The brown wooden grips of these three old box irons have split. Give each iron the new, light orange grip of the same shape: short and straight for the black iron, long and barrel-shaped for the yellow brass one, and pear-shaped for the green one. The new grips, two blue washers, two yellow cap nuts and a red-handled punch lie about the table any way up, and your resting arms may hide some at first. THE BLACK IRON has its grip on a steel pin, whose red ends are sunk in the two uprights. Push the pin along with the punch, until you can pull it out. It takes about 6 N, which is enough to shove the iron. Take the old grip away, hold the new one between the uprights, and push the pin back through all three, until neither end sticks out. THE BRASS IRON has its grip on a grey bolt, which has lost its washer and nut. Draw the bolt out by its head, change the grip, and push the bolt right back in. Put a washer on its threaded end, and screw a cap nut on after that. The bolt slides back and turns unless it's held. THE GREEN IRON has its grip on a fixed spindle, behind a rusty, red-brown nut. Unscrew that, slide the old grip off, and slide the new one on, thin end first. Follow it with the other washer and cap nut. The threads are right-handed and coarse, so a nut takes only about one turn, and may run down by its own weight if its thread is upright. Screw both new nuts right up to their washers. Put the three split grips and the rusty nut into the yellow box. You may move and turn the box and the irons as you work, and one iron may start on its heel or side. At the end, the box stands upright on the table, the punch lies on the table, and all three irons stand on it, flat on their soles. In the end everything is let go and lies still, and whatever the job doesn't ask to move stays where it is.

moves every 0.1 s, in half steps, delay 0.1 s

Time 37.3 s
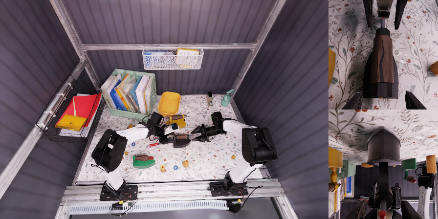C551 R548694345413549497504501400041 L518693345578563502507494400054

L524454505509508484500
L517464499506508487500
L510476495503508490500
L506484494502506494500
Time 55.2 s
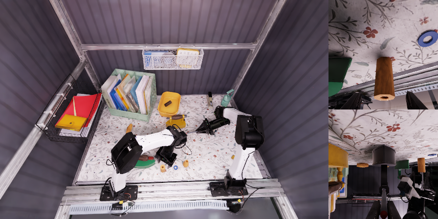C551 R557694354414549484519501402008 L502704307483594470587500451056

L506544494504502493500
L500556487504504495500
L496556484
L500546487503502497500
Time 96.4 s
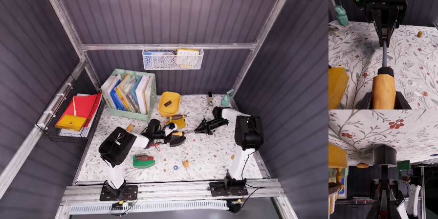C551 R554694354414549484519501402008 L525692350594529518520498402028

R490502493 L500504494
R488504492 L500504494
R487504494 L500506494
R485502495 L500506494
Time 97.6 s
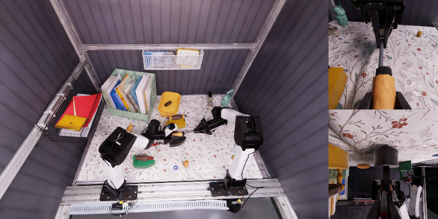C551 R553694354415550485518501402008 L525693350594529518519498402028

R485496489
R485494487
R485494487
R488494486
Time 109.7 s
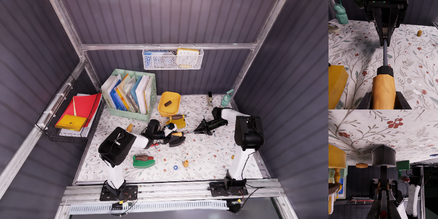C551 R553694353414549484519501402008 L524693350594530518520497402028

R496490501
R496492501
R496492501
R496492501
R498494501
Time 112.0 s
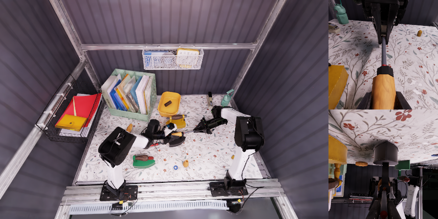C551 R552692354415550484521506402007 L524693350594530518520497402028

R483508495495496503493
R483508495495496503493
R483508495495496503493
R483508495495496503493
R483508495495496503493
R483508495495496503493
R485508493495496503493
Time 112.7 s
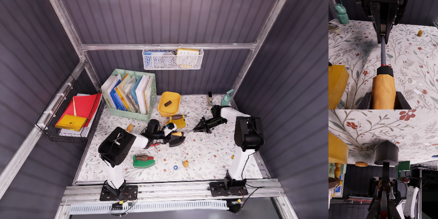C551 R552692355415551484522507403007 L523693350594530518520497402028

R486508492493496502493 L503500497
R486508492493498502493
R486508492493498502493
R486508492495498503493
R486508492495496503493
R486508492495496503493
R486508492495498503493
R488508492493498502493
R490508491493500502493
R493508489493500502493
R493510488493500502493
R496512486491500501493
R496514486491500503493
R498516487489502503493
R498518487489502503493
R498520487487502502493
R498522487487502502493
R498524487487502502493
R498524487487502502493
R498524487487502502493
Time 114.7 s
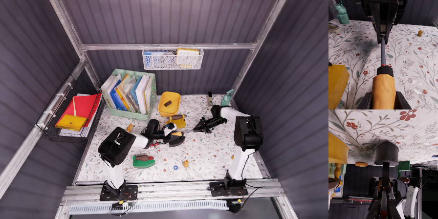C551 R552692355415550484522506403007 L523693350594530518520497402028

R498522487487502502493
R498522487487502502493
R498522485487500500493
R494520486489500501493
R492520485489498501493
R489518488491498501493
R486514490491496501493
R484512491493496502493
R481510492493496502493
R481510492496496501493
R481510492496496501493
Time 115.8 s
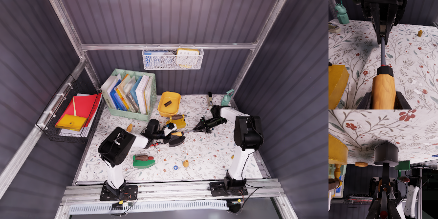C551 R552692355415550483522505403007 L523693350594530518520497402028

R481510494496496501493
R481510492496494501493
R481510492496494501493
R481510492495496503493
R481510492495496503493
R481510492495496503493
R481512492495496503493
R481512492495496503493
R481510492495496503493
R481510492495496503493
R481510492495496503493
R481510492495496503493
R481510492495496503493
R485512493495498503493
R489512495495498503493
R494512494495500503493
R497512495493502502493
R500514494493504502493
R504514493493504504493
R504514493493504504493
R506514494493504504493
R506514494493504502493
R506514494493504504493
R506514494493504504493
R506514494493504504493
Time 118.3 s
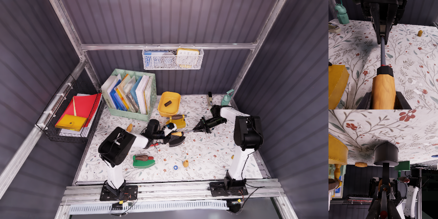C551 R552692355415550483522505403007 L524693350594530518520497402028

R504514495493504502493
R503512497
R502508499
R502508499
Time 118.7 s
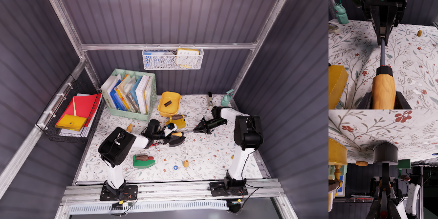C551 R552693354414548484520503402007 L524693350594530518520497402028

R502506499
hold
L494500506
L494500506
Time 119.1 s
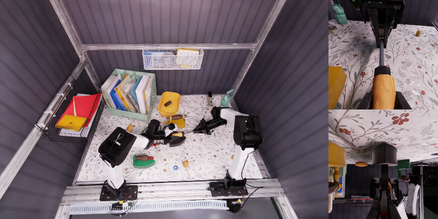C551 R552694354414548483520502402007 L525693349594530517519497402028

L494500506
L494500506
L494500505
L494500505
L494500505
L497500503
hold
R495498503 L499500504
R491498503502502499493 L498500506
R486498498 L498500506500498500490
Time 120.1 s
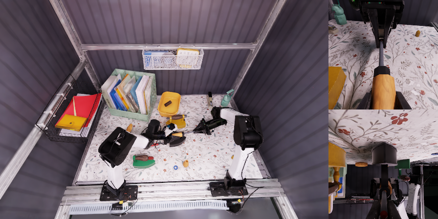C551 R552694354414548483520501402007 L524693349594530517519497402028

R483498495 L498502506
R483498493 L502504499
R489498497 L506504495
R495498496 L502508499
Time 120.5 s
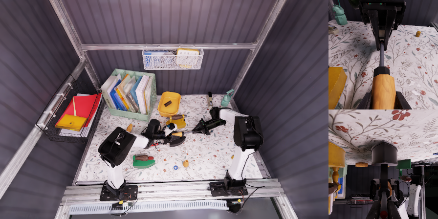C551 R550694353414548484519501402007 L524692350594530517519497402028

R495498496 L496512507
R493498496 L495510509
R493498496 L497506510
R490498497 L500502506
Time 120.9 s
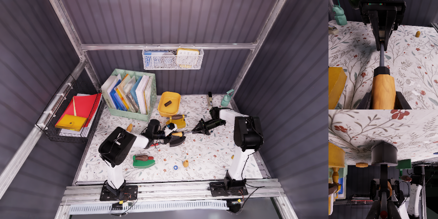C551 R550694353414548484519501402007 L524692350594529517518497402028

R489500497 L503496503
R487500496 L504494499
R487498494 L506494495
R485498495503496503493 L500498500
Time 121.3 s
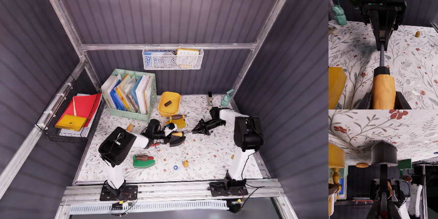C551 R550694353414549484518500402007 L524692350594529517518497402028

R483498495503496503493 L497504503
R481498494503496503493 L499504504
R478500496503496503493 L499504504
R477498493503496503493 L499502504
R475498492505496504493 L499502504
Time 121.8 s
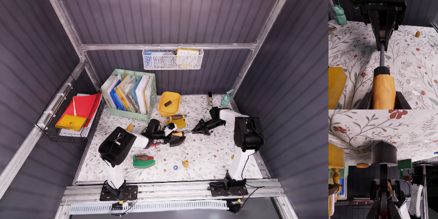C551 R550694353414549484518499402007 L524692350594529517518497402028

R478498491505496504493 L499502504
R480500492503496505493
R481500492503496505493
R485500493503496505493
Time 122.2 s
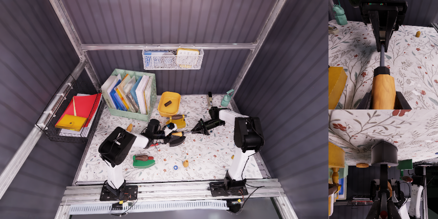C551 R549694353414549485518501402007 L524692350594529517519497402028

R486500492501496504493
R486498492
R486498492
R488500492
R495498494
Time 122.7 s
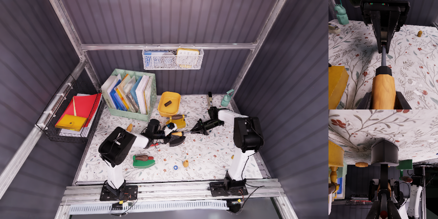C551 R547694353414549484519503402007 L524693350594530518520497402028

R502498494
R502498494
R502498494
R502498494
R502498494
R502498494
R502498494
R502498494
R502498494
R497498497
R492498500498502501493
R482498499
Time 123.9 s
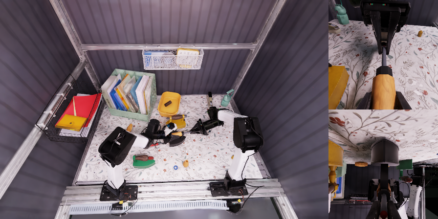C551 R547694353414548484520503402008 L524693350594530518520497402028

R471498499500500500493
R461498498
R456498501508496500493
R458498502510494501493
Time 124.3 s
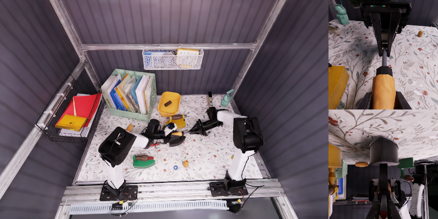C551 R545694352413547484518500402008 L524693350594530518520497402028

R464498502508496500493
R466498502508496500493
R462498501510494501493
R462498501510494501493
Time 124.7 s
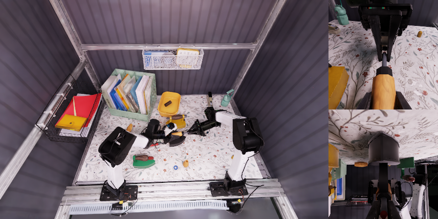C551 R542694352413548484518499402008 L524692350594529518520497402028

R462498501510492501493
R463498499510492501493
R465498500510492503493
R466498500510492503493
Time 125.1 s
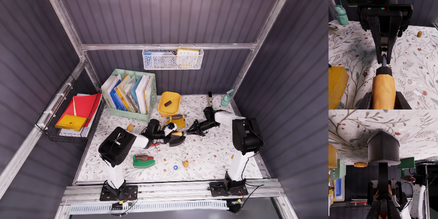C551 R541694352414548484518499402008 L524692350594529518520497402028

R468498501510492503493
R470498501510492503493
R470498501510492503493
R470498501510492503493
R470498501510492503493
R470498501510492503493
R470498501510492503493
R470498501510492503493
R471498499510492503493
R470498501510492503493
R470498501510494503493
R477498499508494502493 L501504498
R484498499506494502493 L500504500
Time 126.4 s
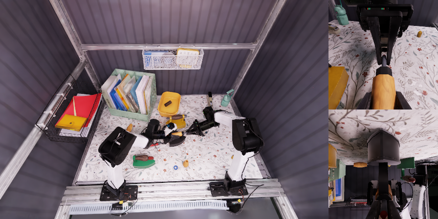C551 R540694352414548484518499402008 L524692350594529518520497402028

R494498500504494501493 L501504498
R503498503502496501493 L502504499
R505498504 L501504498
R508498509499498502493
R505498512 L498498501
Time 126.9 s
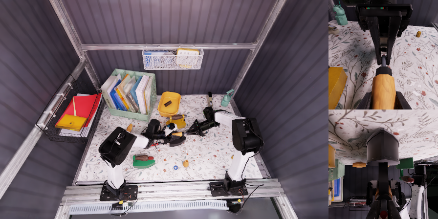C551 R541694351414548483519499402008 L525692350594529517519497402028

R502498513 L497494503499498502490
R499498510 L499496498
R497498510 L500496494500498500490
R495498509 L497504497
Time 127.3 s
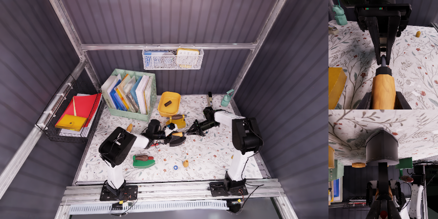C551 R541694351414548482520499402008 L525692349594529517519497402028

R495498509 L494512498
R493498508 L494514506498498501490
R493498508 L492518512
R491498508 L491514516
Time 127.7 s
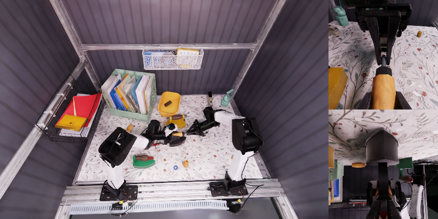C551 R541694351414548482520498402008 L525692349594529518520498402028

R491498508 L490508520
R489498507 L496500513
R489498507 L499492510
R489498509 L499490504
R487498509 L500488500500498500490
R485498508 L499494498
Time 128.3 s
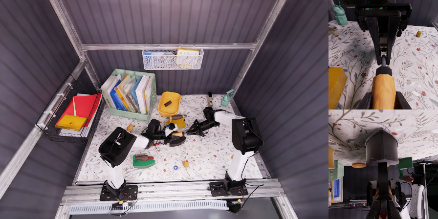C551 R541694351414548482519498402008 L525692350594529518519497402028

R485498508 L500500492500500500490
R485498508506498502493 L496502499
R487498509508498502493 L494504505498500501490
R487498509508498502493 L493504508
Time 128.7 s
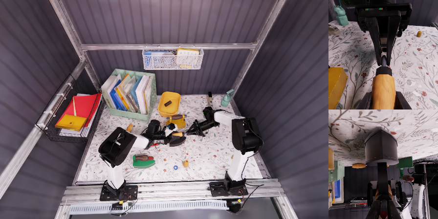C551 R541694351414548482519496402008 L525692349594529518520498402028

R484498510508498502493 L493504508
R484498510508498502493 L493502508
R479498508508498502493 L496502507
R474498504510498503493 L496502507
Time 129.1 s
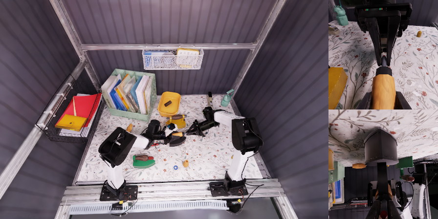C551 R540694351414548482518495402008 L525692350594529518520498402028

R474498504510496503493 L496502507
R476498503510496503493 L496502507
R479500502507496504493 L498502506
R480500502507496504493 L500502506
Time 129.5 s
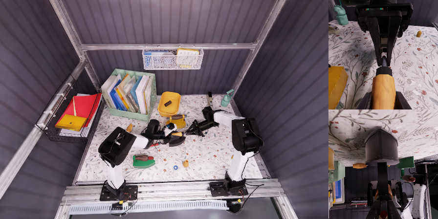C551 R539694351414549482518496402008 L524692350594529518519497402028

R481500500507496504493 L501502504
R481498500507494504493 L501502504
R483498501508494502493 L501502504
R483498501508494502493 L499502504
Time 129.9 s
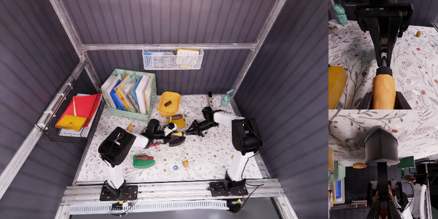C551 R539694351414548483518496402008 L524692350594530517519496402028

R482498503508496502493 L501502504
R482498503508496502493 L501502504
R482498503508494502493 L501502504
R483500501508494502493 L499502504
R482498503508494502493 L501502504
R482498503508496502493 L501502504
R482500503508496502493 L501502504
R489498503505496504493 L499502504
R497500503503498503493 L499504504500504500490
R503500503501502502493 L499504504
R509500505501504502493 L498504506
R509500505 L498504506
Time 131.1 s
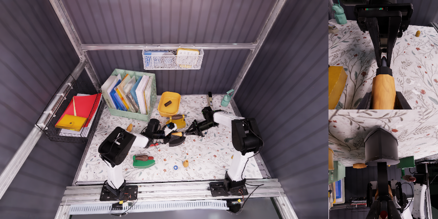C551 R539694351414548483518496402008 L524692350594530516518496402028

R509500505 L499504504
R509500505 L498506506
R509500505 L498508508498500501490
R505500504 L499502510
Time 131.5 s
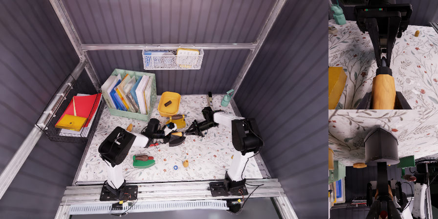C551 R539694351414547483517495402008 L524692350594530515517496401028

R501500502 L499494510499498502490
L502490501502498501490
R499500502 L504488493
R498500501 L503492490504498499490
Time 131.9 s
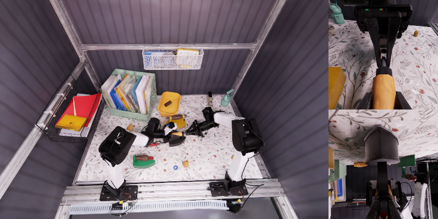C551 R539694351413547484516496401007 L524692350594530514516495401028

L504496487
R496500501 L501504490
R496500501 L498512493
R494500500 L496514499500498500490
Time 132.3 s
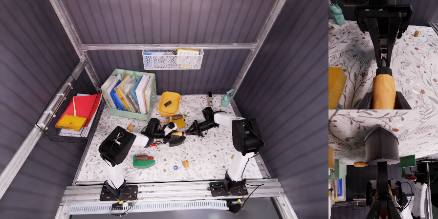C551 R539694351413547484516497401007 L524692350594530514516496401028

R494500500 L497516503
R492500500 L496510507
R492500500 L494504513
R491500501 L498498508
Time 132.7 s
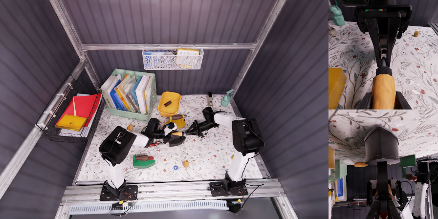C551 R539694351413547484516496401007 L524692350595529514516496401028

R489500501 L501492504
R489500501 L504488501502498501490
R489500501 L500494500
R490500499 L501498496
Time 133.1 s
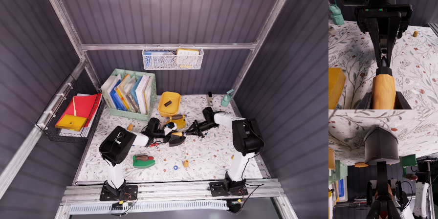C551 R539694351413547484515495401007 L524692350595529513515495401028

R488500498 L501500496
R488500498 L501500496502498501490
R487500500 L501502496
R486500498 L501502496
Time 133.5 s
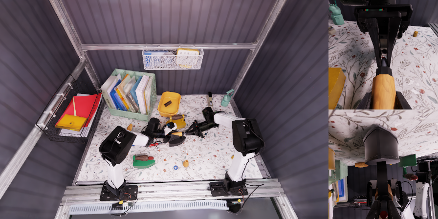C551 R539694351413547485515494401007 L524692350595529513515495401028

R486500498 L501502496
R486500498502496499493 L501502496
R486500498502494499493 L501500496
R488500498 L501502496
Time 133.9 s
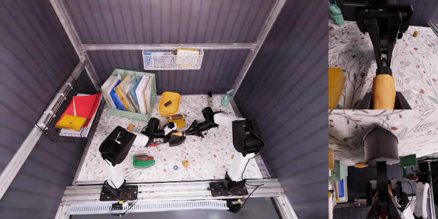C551 R538694351413547485515494401007 L524692350595529513515495401028

R489500501504496499493 L501500496
R489500501 L501502496
R489500501 L501502496
R489500501 L501500496
R489500501 L501502496
R490500499 L501502496
R490500499 L501500496
R490500499 L501500496
R490500499 L501502496
R490500499 L501502496
R490500499 L501500496
R490500499 L501502496
R498500501502498499493 L501500496
R503500505500502500493 L501500496
R503500505 L501500496
R503500505 L501502496
R503500505500502500514
R503500505500502500511
R503500505500502500508
R509498511 L499500496
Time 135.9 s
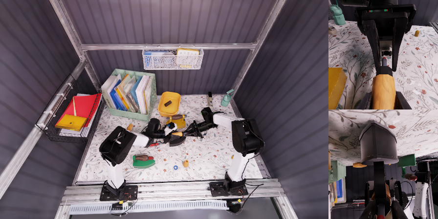C551 R537694350413547483516494401018 L524693350594530515516497401028

R510498514 L497500495
R507500511 L497500495
R515498505502500499500 L497500495
R523500501 L497500495
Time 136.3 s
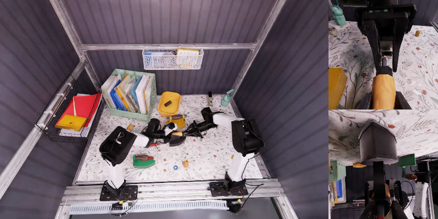C551 R537694350413547483515494401018 L524693350594529515517497401028

R534498504 L497500497
R541498508
R533498510
R521504506500498500500
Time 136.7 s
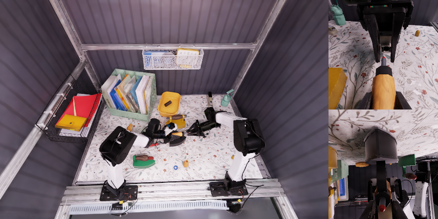C551 R542693351413547486514495401018 L524693350594529515517497401028

R509508499
R505508497
R504506499508494500487
R503506503522488504487
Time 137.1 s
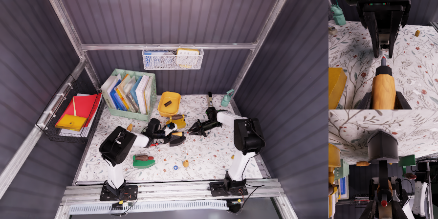C551 R544693352413547485515497401014 L524693350594530515517497401028

R501506502541480508495
R501506502557474511500
R501506502567470514500
R502502501573468516505
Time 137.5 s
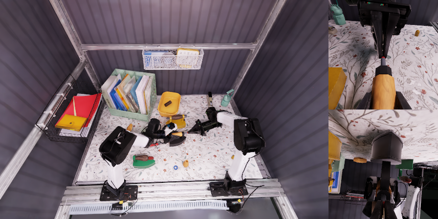C551 R544694352412546486523515404001 L524693350594530515517497401028

R503496503578466518505
R501494502583464517500
R501492502585464517500
R502492501585464517500
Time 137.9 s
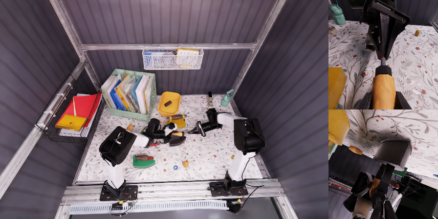C551 R544696352411544487535547419001 L524693350594530515517497401028

R502490501586464520500
R502488501586466520500
R502490501586466520500
R500490500586464520500
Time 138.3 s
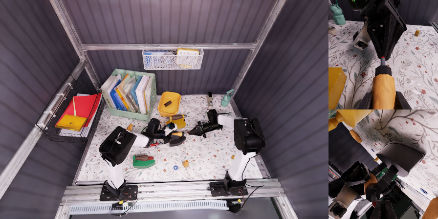C551 R545696352409541487541575448001 L524693350594530515517497401028

R500490500586464520500
R500492500586464520500
R502496501584466519500
R502498499580466518500
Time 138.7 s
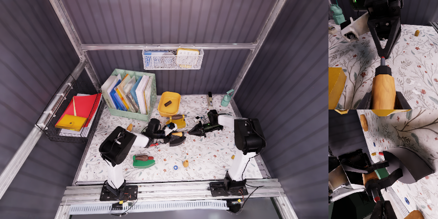C551 R544696353408537488539592489001 L524693350594530515517497401028

R501502498578466518500
R501502498578464518500
R501498502580464520500
R501496502580464520500
